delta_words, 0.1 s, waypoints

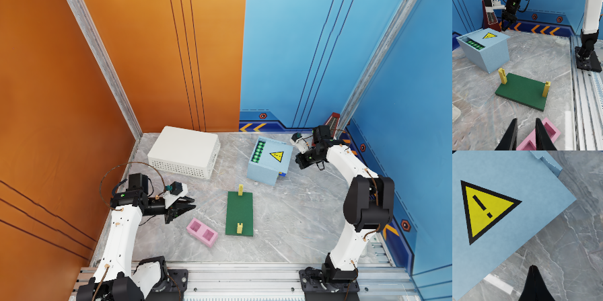R 327 768 579, -25 87 42, 86 1 50, 0. L -122 671 321, 89 38 24, 27 -2 -96, 21. Camera 900, 0 77 64, 100 0 0

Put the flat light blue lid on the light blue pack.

R left 6 down 5 away 2 cw 1 L right 0 tipaway 0 open 39
